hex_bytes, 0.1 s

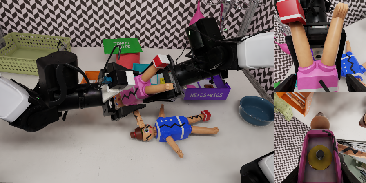R 31 320 391, -88 47 3, 26 55 -79, 60. L 11 315 376, 93 11 34, 22 57 -79, 79. Camera 480, 2 65 76, 100 -3 0

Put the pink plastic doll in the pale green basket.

800800800800800800CC28027F47F48008008001A0
